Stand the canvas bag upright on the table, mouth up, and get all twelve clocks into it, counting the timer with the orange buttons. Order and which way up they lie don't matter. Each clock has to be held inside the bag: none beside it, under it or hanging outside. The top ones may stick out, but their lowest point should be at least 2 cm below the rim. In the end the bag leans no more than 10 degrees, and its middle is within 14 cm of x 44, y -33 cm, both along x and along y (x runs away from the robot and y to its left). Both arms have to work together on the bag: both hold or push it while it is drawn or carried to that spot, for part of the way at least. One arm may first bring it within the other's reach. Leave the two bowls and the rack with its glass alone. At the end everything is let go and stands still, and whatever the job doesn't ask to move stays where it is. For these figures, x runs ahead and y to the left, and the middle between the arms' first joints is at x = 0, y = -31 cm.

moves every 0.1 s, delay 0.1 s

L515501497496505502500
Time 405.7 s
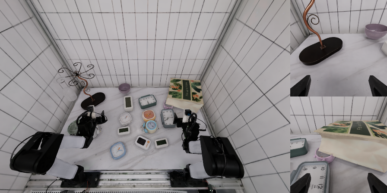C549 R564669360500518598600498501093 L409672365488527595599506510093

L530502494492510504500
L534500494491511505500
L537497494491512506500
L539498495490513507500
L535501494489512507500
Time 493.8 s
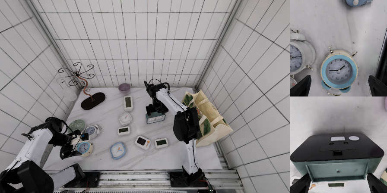C549 R519673357505600495598496520092 L402677305533594506520499402092

R492488518509496506500
R494490516508497505500
R496493511506498503500
R497494506504499502500
R498494503
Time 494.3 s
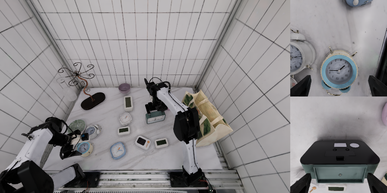C549 R518671361501600501597499524092 L402677305533594506520499402092

R500495501
R500495500
R500496499
R500496499
R501496499
R501496499
R500497499
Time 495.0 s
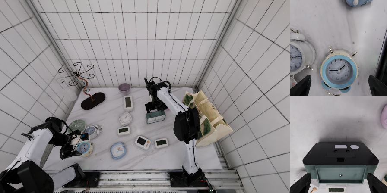C549 R517670362500600503597500524092 L402677305533594506520499402092

hold
hold
hold
R502501497497500499500
R503501496495499499500
R503508496496499499500
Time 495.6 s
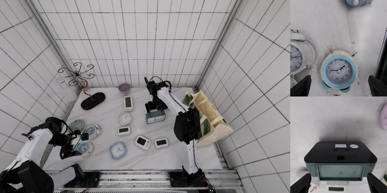C549 R517669362499600504597500524092 L402677305533594506520499402092

R503519496495499498500
R503528496495499498500
R502532497496499498500
R501527499497499499500
R500519500
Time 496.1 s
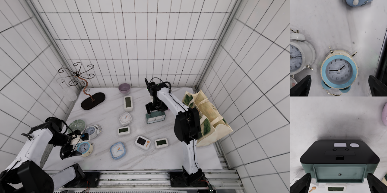C549 R518672360500600501597500524092 L402677305533594506520499402092

R499513502
R500512500
R501513499498499499470
R501513498497499499470
R501512498497499499478
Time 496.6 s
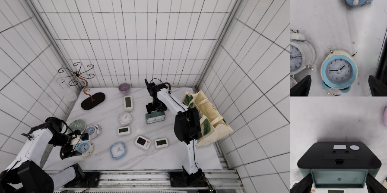C549 R518673361500600502597500524084 L402677305533594506520499402092

R501512498497499499478
R501512498497499499478
R501512497497500499490
R501512497497500499490
R501511497497500499490
R501512497497500499490
R501512497497500499490
R501512497497500499490
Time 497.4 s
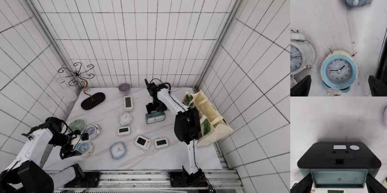C549 R518673361500600502597500524084 L402677305533594506520499402092

R501512497496500499490
R501511497496500499490
R501511497497500499490
R501511498497500499490
R502495495497500499490
R503478492497500499490
R505466489501506502490
R507455487506511504490
R509453486512517507490
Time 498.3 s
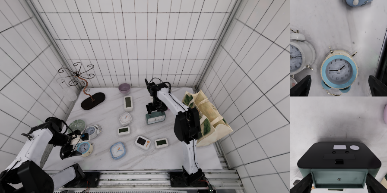C549 R518671360500600500597500523084 L402677305533594506520499402092

R509450486517520509490
R508449491520522510490
R506452497521523511490
R506452500522523511490
R507451500522523511490
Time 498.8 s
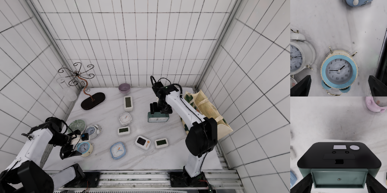C549 R522659352493599514600506503084 L402677305533594506520499402092

R510446500523523511490
R512441501524523510490
R515438500524523510490
R518435499524523510490
R521433498524523510490
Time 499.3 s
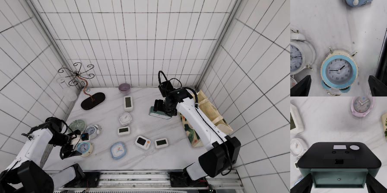C549 R527643348489592538596520480084 L402677305533594506520499402092

R525430497525523510490
R530426496525524510490
R534421495525524511490
R539417494525523512490
R530434495520517509490
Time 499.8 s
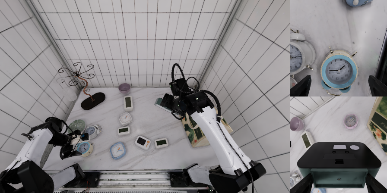C549 R536623345491580559586536464084 L402677305533594506520499402092

R532436492519517509490
R538438489517517509490
R548433487518519511490
R551437484517518512490
R544446481515514511490
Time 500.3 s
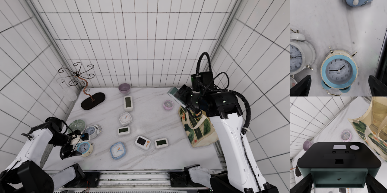C549 R554606342500571570572549451084 L402677305533594506520499402092

R537456482512510510490
R520466488510505507490
R520472489508504506490
R524477490506504506490
R533479490506507506490
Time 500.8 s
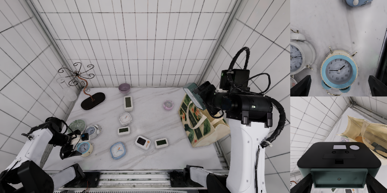C549 R566600337503570572559557443084 L402677305533594506520499402092

R524479493507505503490
R514482494506501502490
R510483496506500502490
R514483496506501501490
R513484496506502500490
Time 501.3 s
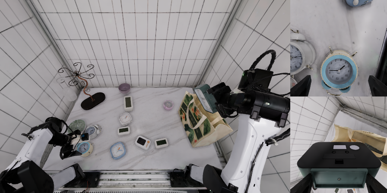C549 R579601334505573568547559434084 L402677305533594506520499402092

R508483497507500499490
R506481498508500498490
R505481499508500497490
R506481500507500497490
R506482500507500497490
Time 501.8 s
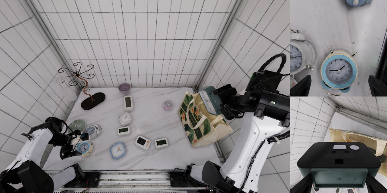C549 R583602332505574567543559432084 L402677305533594506520499402092

R507482500507501497490
R503481500507500497490
R500481500508499496490
R499480501508499496490
R499480501508499496490
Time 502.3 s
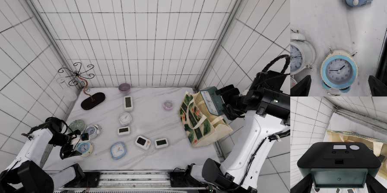C549 R585603332505575566541559430084 L402677305533594506520499402092

R499480501508499496490
R499480501508499496490
R499482501507499496490
R499487501506499497490
R500490501504500497490
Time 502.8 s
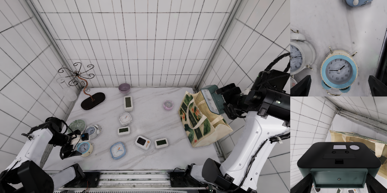C549 R585600332506572569543561433084 L402677305533594506520499402092

R500493500503500498490
R500496500
hold
hold
hold
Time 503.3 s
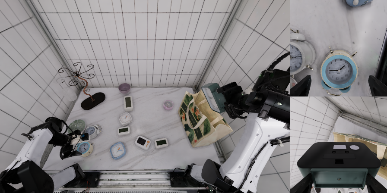C549 R585597332507569572544562435084 L402677305533594506520499402092

R501502500
R501502500
R500502500
R500502500
R500502500
R501502500
R501502500
R502517502493503500490
R503532504486505500490
R505544505482507501490
R508547505481508502490
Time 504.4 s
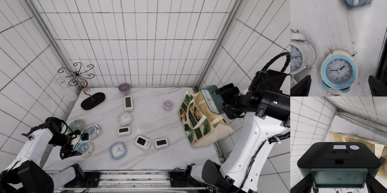C549 R585602333508574567544557431084 L402677305533594506520499402092

R514548505480509503490
R517547506481509503490
R516543505482508502490
R513539502483507501490
R511533501485506500490
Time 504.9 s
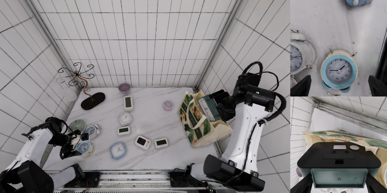C549 R589619335509588547536541416084 L402677305533594506520499402092

R510531500486506499490
R511531500485507498490
R512531500485507497490
R512530500485507497490
R512529498484507496490
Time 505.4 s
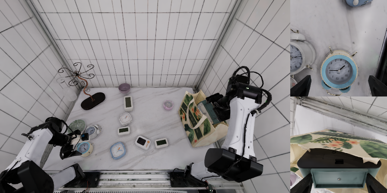C549 R592631337510595531532526409084 L402677305533594506520499402092

R511526497485506496490
R510524496486506496490
R509523493487506496490
R508522492488506496490
R506517492490505496490
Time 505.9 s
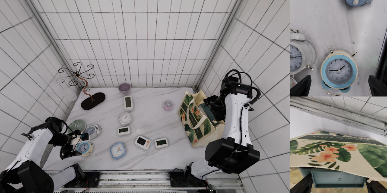C549 R593638338512597521528517406084 L402677305533594506520499402092

R506516493490504496490
R505516493490503497490
R505517492490503497490
R505515492491503497490
R505513492491503498490
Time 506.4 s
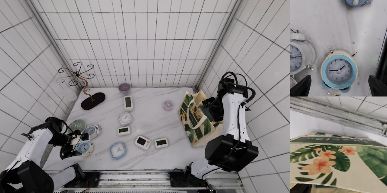C549 R594642338513598516527512404084 L402677305533594506520499402092

R506513493490503498490
R506515493489503498490
R506514492489503498490
R505509491491503498490
R504506490492502497490
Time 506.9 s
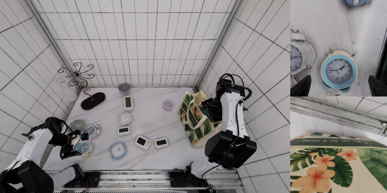C549 R594645339513599511525508404084 L402677305533594506520499402092

R504504490493502497490
R504504490493502497490
R504504490493502497490
R504504490493502497490
R504504490493502498490
R503503492494501498490
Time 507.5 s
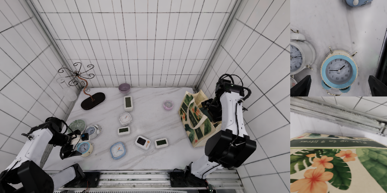C549 R595646338514599509525505403084 L402677305533594506520499402092

R502501494496501499490
R501499497
hold
hold
R500499501
